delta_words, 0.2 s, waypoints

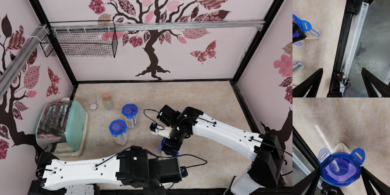R 95 733 328, -15 99 6, 44 1 90, 91. L 24 663 142, 24 97 5, 21 0 -98, 91. Camera 882, -2 77 64, 100 2 0

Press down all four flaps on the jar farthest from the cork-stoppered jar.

R right 6 up 5 near 4 tipnear 1 tipright 1 open 1 L right 1 tipaway 0 open 1
